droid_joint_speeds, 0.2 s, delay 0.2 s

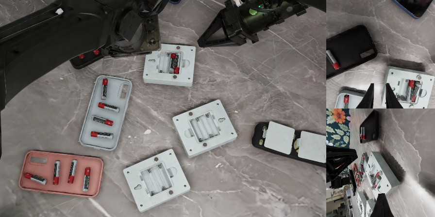R joints 16 134 98 -46 -58 -2, 403 -44 56, -17 83 -53, 27 -48 -84, 0. L joints -32 113 83 -40 -10 -36, 393 88 70, 37 -3 -93, 8 -99 6, 20. Camera 11 13 723, 35 3 -94, 1 -100 -3

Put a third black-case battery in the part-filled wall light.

[0.00, 0.00, 0.00, 0.00, 0.00, 0.00, 1.00, 0.38, 0.12, 0.24, -0.38, 0.19, 0.07, 0.79]
